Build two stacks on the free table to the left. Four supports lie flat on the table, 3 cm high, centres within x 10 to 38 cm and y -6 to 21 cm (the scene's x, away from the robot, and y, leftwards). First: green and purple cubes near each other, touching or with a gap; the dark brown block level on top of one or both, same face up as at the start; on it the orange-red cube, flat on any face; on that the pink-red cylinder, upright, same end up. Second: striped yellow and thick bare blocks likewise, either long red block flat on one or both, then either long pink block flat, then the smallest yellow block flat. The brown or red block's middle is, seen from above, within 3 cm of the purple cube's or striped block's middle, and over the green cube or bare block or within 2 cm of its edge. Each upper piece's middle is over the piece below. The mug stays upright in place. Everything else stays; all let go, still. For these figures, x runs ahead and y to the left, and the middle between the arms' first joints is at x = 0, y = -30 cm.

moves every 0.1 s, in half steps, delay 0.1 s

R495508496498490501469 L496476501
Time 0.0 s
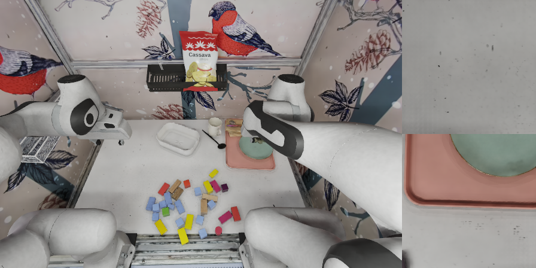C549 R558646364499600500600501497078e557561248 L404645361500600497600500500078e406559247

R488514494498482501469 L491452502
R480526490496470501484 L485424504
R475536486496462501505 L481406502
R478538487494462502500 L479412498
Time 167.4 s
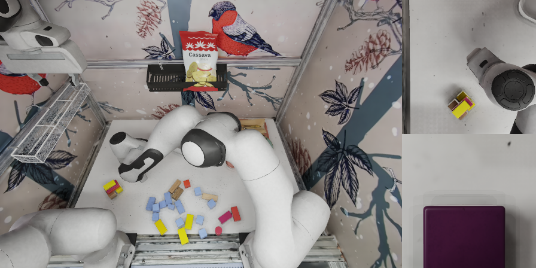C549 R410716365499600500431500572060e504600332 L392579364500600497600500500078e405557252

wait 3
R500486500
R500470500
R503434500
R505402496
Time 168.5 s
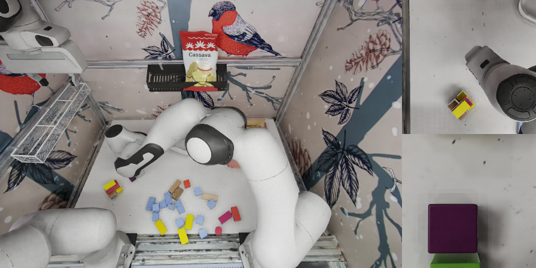C549 R413700366498600503430496571070e510590330 L392579364500600497600500500078e405557252

R643464450494484495500
R613478454493486498500
R608480454493486498500
R606480455493486500500
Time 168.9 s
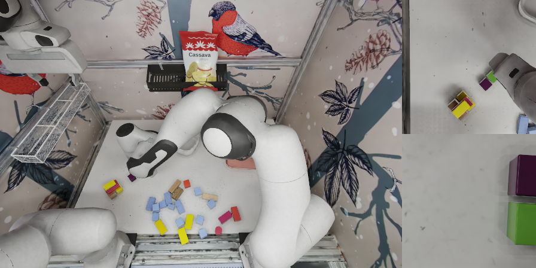C549 R428697362500600503426498567070e519580327 L392579364500600497600500500078e405557252

R612476453493486500500
R598478461493490500500
R603476460494490499500
R607474459494488499500
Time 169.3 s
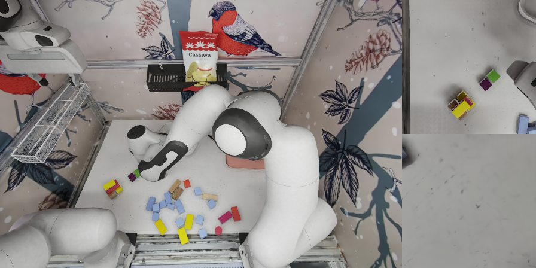C549 R440696358500600502422499563070e526572322 L392579364500600497600500500078e405557252

R613474454494486499500
R598476461496488501500
R602476463497488500500
R601478464497490500500
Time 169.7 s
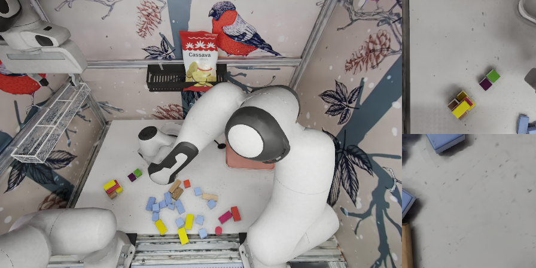C549 R450694355499600501419499559070e531568318 L392579364500600497600500500078e405557252

R598480464497490500500
R592482466497490500500
R580484470499492498500
R571486474499494498500
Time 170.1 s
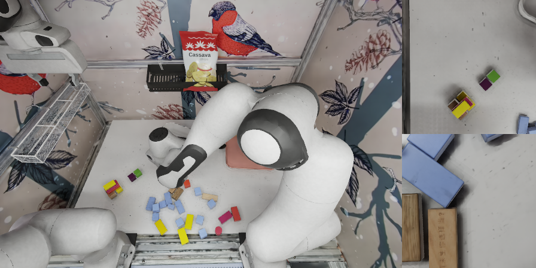C549 R461693351499600501417499556070e536563312 L392579364500600497600500500078e405557252

R560488477
R554488479497494500500
R550490483
R548490484
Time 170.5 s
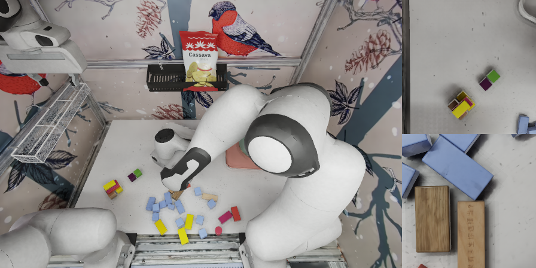C549 R465692350499600500416499554070e538561308 L392579364500600497600500500078e405557252

R548492484
R548492484500496500500
R544492485
R538492487
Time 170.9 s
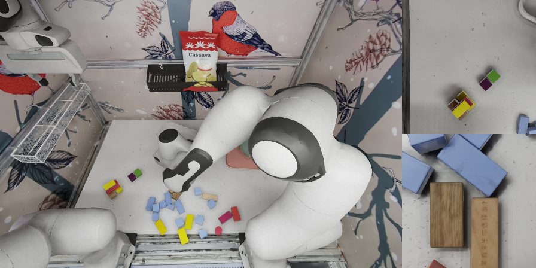C549 R467692349499600500416499553070e539560306 L392579364500600497600500500078e405557252

R532492489
R527494490
R526494491
R524496492
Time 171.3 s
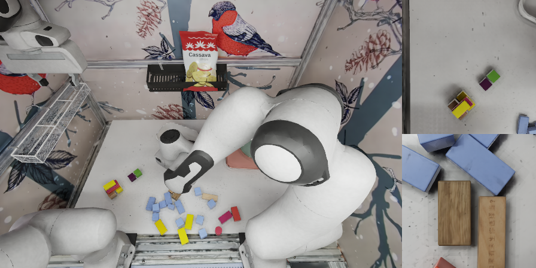C549 R469691348499600500415499553070e539559303 L392579364500600497600500500078e405557252

R518496494
R510496497
hold
hold
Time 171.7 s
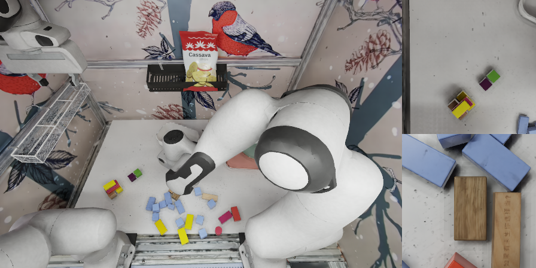C549 R472691347500600501415499553070e540558301 L392579364500600497600500500078e405557252

R493502500
R496504501
R496504501
R496504501
R496504501
R496504501
R496504501
R496504501
R499520488
R503536478
R511560462
R519578448
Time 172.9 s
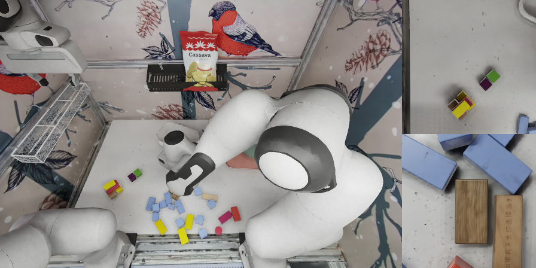C549 R472693346499600500415499552070e539559303 L392579364500600497600500500078e405557252

R520580447
R518582451
R514574462
R510566470
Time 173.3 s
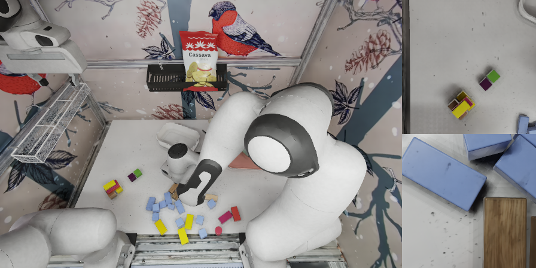C549 R475704339499600500415499552070e537562310 L392579364500600497600500500078e405557252

R507548480
R502542486
R500536493
R497532500
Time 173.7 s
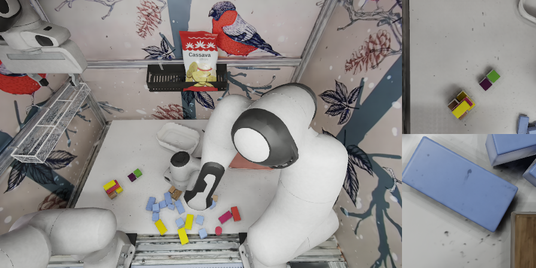C549 R477711336499600499415500552070e533566315 L392579364500600497600500500078e405557252

R496530501
R494522502
R494514502
R494508502
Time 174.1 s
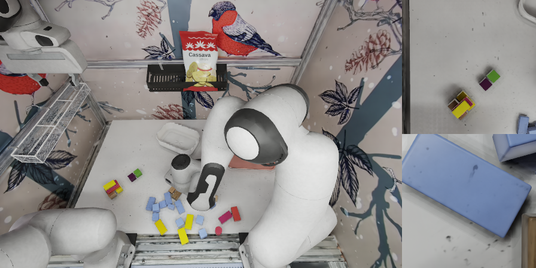C549 R477714336499600499415500552070e531567317 L392579364500600497600500500078e405557252

R494504502
R494504502
R494504502
R496504501
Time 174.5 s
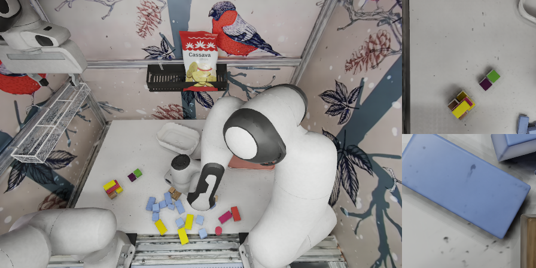C549 R476714336499600500415500552070e530568318 L392579364500600497600500500078e405557252

R497508500
R498512501
R500512500
R500512500
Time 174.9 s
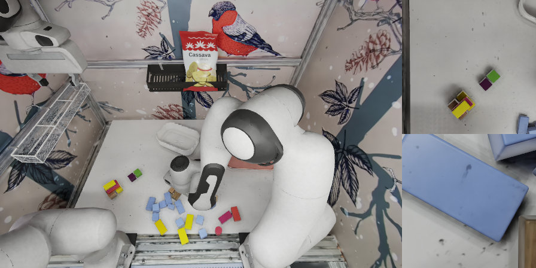C549 R476715336500600500415500552070e529568318 L392579364500600497600500500078e405557252

R500510500
R498508501
R498506501
R498506501
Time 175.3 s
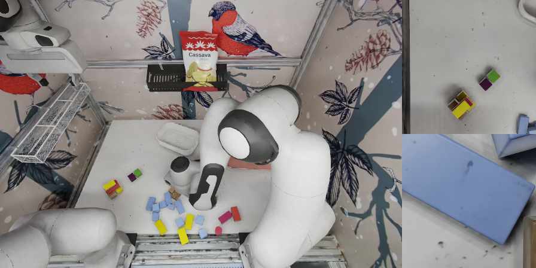C549 R476717336500600500415499552070e528569319 L392579364500600497600500500078e405557252

R500506500
R500508500
R500508500
R500506500
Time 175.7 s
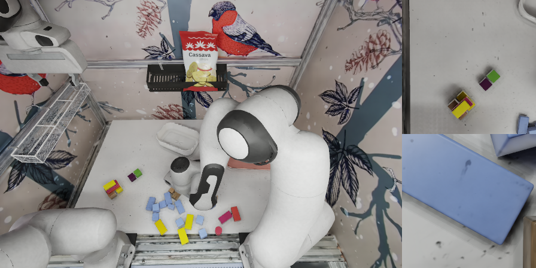C549 R476717336499600501415499552070e528570319 L392579364500600497600500500078e405557252

R500506500497500500495
R500506500497500500495
R500506500497500500491
R503506498499500498491
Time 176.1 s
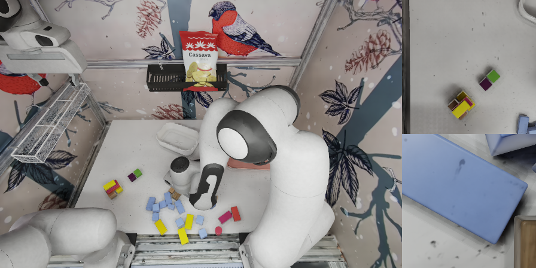C549 R476717336499600501415499552062e528570319 L392579364500600497600500500078e405557252

R503506498499500498495
R506506495499500498491
R506506495498500497491
R506506495498500497491
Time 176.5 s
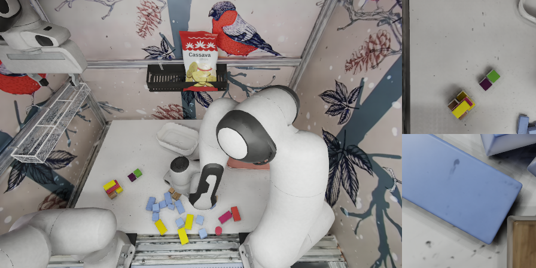C549 R475717337498600501415498552034e528570319 L392579364500600497600500500078e405557252

R510508493498500497505
R508506494
R508506494
R508506494
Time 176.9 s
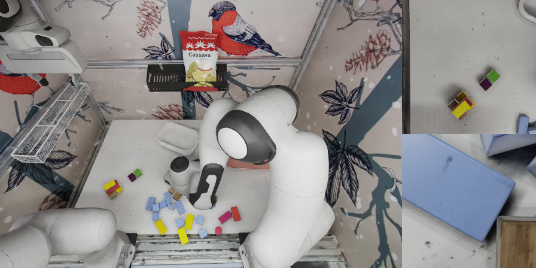C549 R475717337499600501415498552039e527570319 L392579364500600497600500500078e405557252

R508506494
R508506494
R508506494
R508506494
R508506494
R508506494
R508506494
R508506494
R508506494
R508506494
R508506494
R508506494
R508506494
R508506494
R508506494498500497495
R508506494498500497495
R508506494498500497491
R510506493498500497492
R510506493498500497495
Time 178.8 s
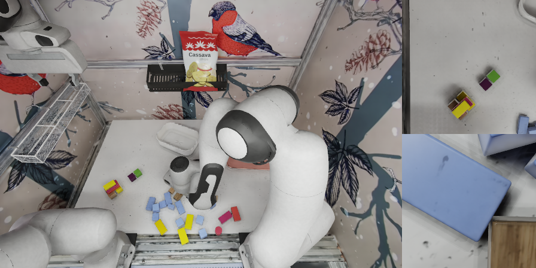C549 R475717337498600501415498552023e527570319 L392579364500600497600500500078e405557252

R511506492
R510506493
R505506496
R505506496
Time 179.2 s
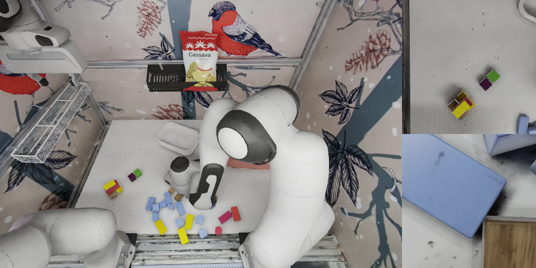C549 R475717337499600501415499553022e528570320 L392579364500600497600500500078e405557252

R505506496
R505506496
R505506496
R505506496
R505506496
R505490496
R505476496
R504456499
R504438505
R502416529
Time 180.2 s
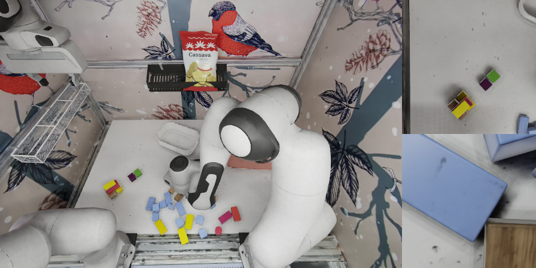C549 R474715335500600497415502553023e531568319 L392579364500600497600500500078e405557252

R503396553506498501500
R507396565508498501513
R508402567510498500513
R509426548509496498508
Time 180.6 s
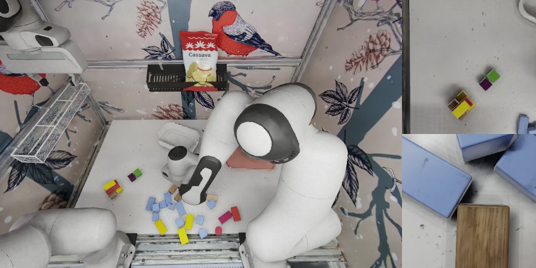C549 R474706342499600496416501554036e536565317 L392579364500600497600500500078e405557252

R508448527509496498500
R505464514506496498500
R505472506506498498500
R506474508
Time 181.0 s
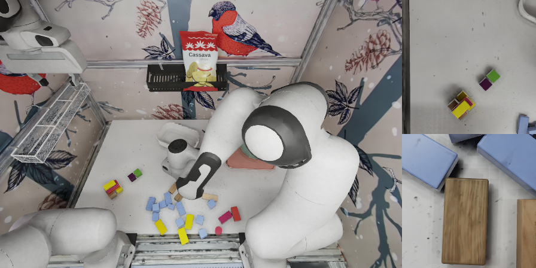C549 R474703345499600498415501553036e538563313 L392579364500600497600500500078e405557252

R506472508
R506474508
R505476506
R505482504
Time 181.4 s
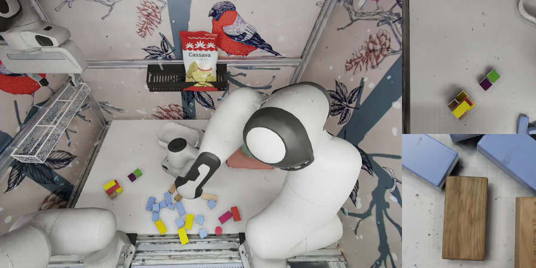C549 R474700346500600499415500553036e539562311 L392579364500600497600500500078e405557252

R507490500
R505498496
R502504496
R500506497
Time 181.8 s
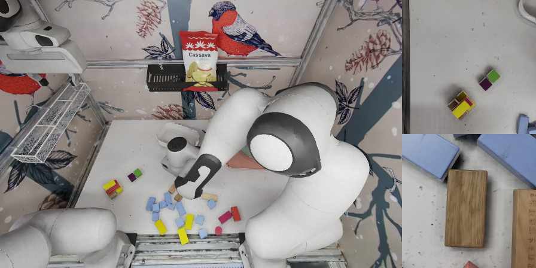C549 R475699346500600501415500552036e539561308 L392579364500600497600500500078e405557252

R497506500
R496504501
R496504501
R496504501
R496504501
R496504501
R496504501
R486518485498502501500
R476532468498504501500
R469554456498508501500
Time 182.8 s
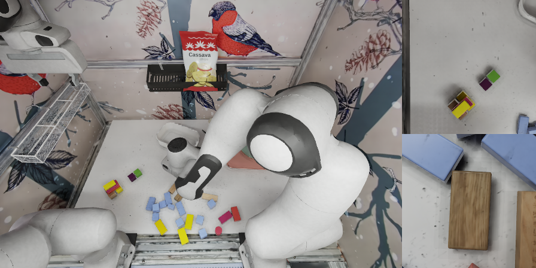C549 R474700344500600500415500553036e538562310 L392579364500600497600500500078e405557252

R467568453498508501500
R471570459500508500500
R478568477
R484558492
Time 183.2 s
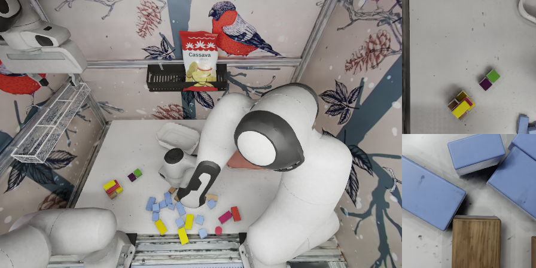C549 R471708336500600499417500555036e533565314 L392579364500600497600500500078e405557252

R487550502
R489536508
R489522508
R490512507
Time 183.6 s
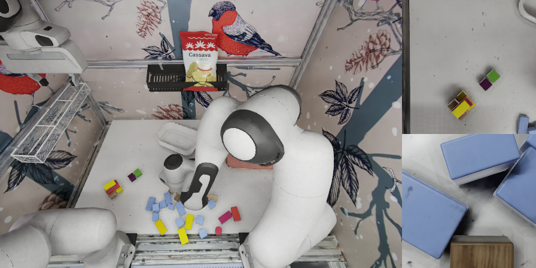C549 R471714336500600498417501556036e529569318 L392579364500600497600500500078e405557252

R490504507
R492502506
R492502506
R494504505
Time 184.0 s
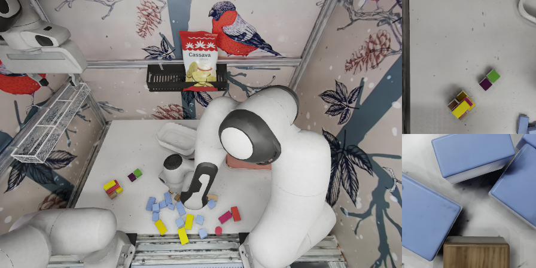C549 R470714336500600499417500556036e528570319 L392579364500600497600500500078e405557252

R497504502
R498504501
R499510498
R500514500
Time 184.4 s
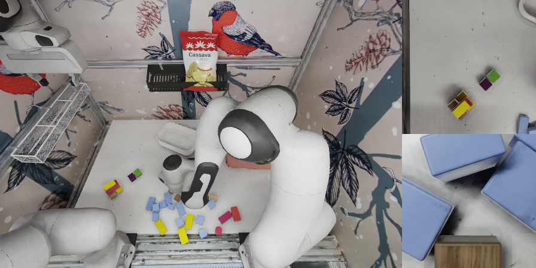C549 R469715337500600500417500556036e528570320 L392579364500600497600500500078e405557252

R500514500
R499516498
R499516498
R497514500
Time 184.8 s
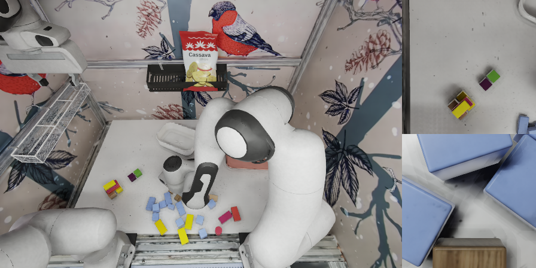C549 R470718337500600500417500556036e526572321 L392579364500600497600500500078e405557252

R498512501
R498508501
R498506501
hold
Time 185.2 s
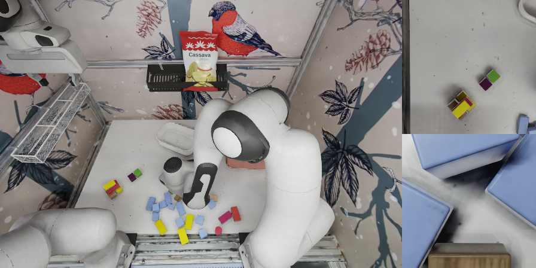C549 R470719337500600500417500556036e525573322 L392579364500600497600500500078e405557252

hold
hold
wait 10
R500496500500500500494
R500496500500500500494
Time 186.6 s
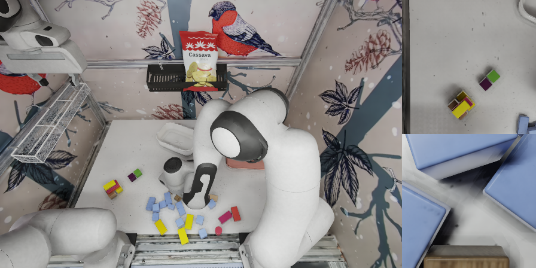C549 R469720337500600500417500556034e524573322 L392579364500600497600500500078e405557252

R500496500500500500487
R502498499500500500487
R502498499500500500494
R502498499500500500494
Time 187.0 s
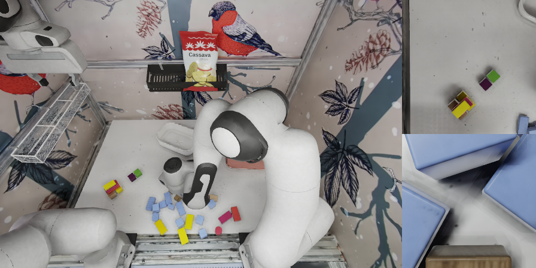C549 R469720337500600500417500556029e524573322 L392579364500600497600500500078e405557252

R502484499500500500494
R502472499500500500504
R502452499
R507436500
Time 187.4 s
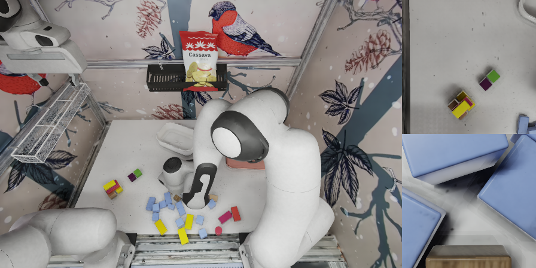C549 R468718337498600500417499556029e526572321 L392579364500600497600500500078e405557252

R504418505
R499406508
R497424510
R500448507
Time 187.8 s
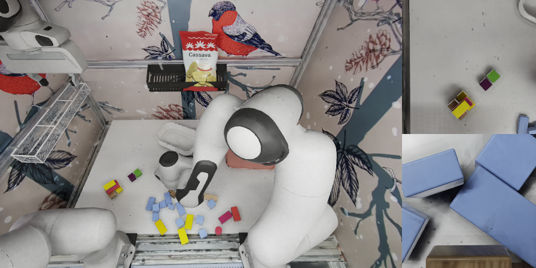C549 R464706338498600501418498557029e531567317 L392579364500600497600500500078e405557252

R504474505
R503490500495498496500
R500494503493498498500
R497494502493498498500
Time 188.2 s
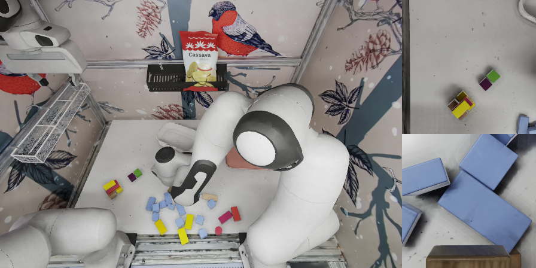C549 R463703339498600502418497557029e533565313 L392579364500600497600500500078e405557252

R498494504495498496500
R500496503495498496500
R501498502495498496500
R503498500495498496500
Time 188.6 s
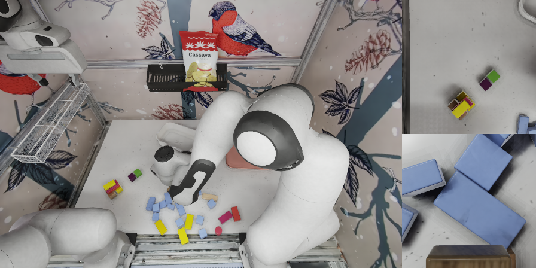C549 R463702340498600502418497557029e533565313 L392579364500600497600500500078e405557252

R503500500495498496500
R480498510495500496500
R457496520494502499500
R430498530496506501500
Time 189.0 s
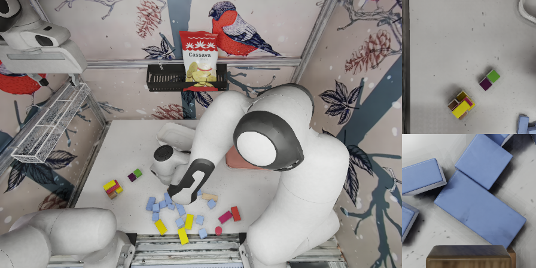C549 R462701341500600502418498557029e533565314 L392579364500600497600500500078e405557252

R413504533494508499500
R401512532494510499500
R396516531493512500500
R395520534493514500500
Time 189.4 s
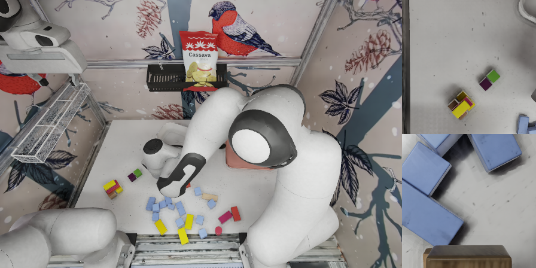C549 R450699346499600503419498559029e530568317 L392579364500600497600500500078e405557252

R397522536494514499500
R425522527494512499500
R423522528496512498500
R422520529496514498500
